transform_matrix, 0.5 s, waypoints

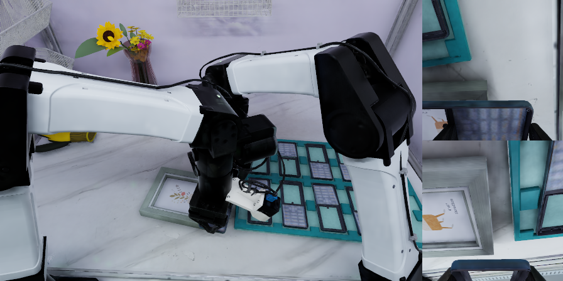R 223 -37 81, -34 7 -94, -25 -97 2, 54. L 143 -17 84, -2 0 -100, -97 24 2, 60. Camera -148 -32 558, 73 5 -68, 5 -100 -2
right matrix: 0.906 -0.246 -0.345 0.223 -0.235 -0.969 0.072 -0.037 -0.352 0.016 -0.936 0.081; gripper: 0.054
left matrix: -0.243 -0.970 -0.020 0.143 -0.970 0.243 0.001 -0.017 0.004 0.020 -1.000 0.084; gripper: 0.060

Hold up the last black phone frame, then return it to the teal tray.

right matrix: 0.907 -0.244 -0.344 0.224 -0.234 -0.970 0.071 -0.037 -0.351 0.016 -0.936 0.081; gripper: 0.040
left matrix: -0.242 -0.970 -0.011 0.129 -0.970 0.243 -0.016 -0.012 0.018 0.007 -1.000 0.099
